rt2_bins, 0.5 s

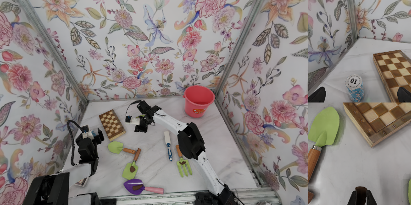R 392 106 77, 1 59 -81, 100 -6 -3, 13. L 360 383 133, 90 38 -20, 37 -92 -9, 94. Camera -58 -13 822, 68 -1 -73, -5 -100 -3

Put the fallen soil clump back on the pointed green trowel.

0 103 172 133 140 126 104 233 117 162 128 128 128 152 0
